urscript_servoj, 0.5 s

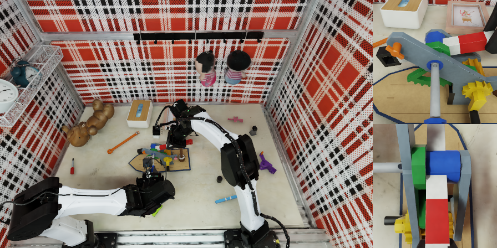R joints 32 121 106 -59 -29 -58, 358 12 138, -4 54 -84, 100 7 0, 16. L joints -69 85 39 -10 -63 -53, 245 75 133, 92 6 -39, 7 -100 0, 10. Camera -133 -64 879, 64 0 -77, -1 -100 -1
servoj([0.5664, 2.1090, 1.8506, -1.0286, -0.5072, -1.0126]) # right
rq_move(212) # right
servoj([-1.2079, 1.4791, 0.6826, -0.1800, -1.0914, -0.9164]) # left
rq_move(227) # left

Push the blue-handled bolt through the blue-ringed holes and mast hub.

servoj([0.5684, 2.1067, 1.8459, -1.0229, -0.5047, -1.0036]) # right
rq_move(255) # right
servoj([-1.1721, 1.4809, 0.6640, -0.0969, -1.0695, -0.8459]) # left
rq_move(255) # left
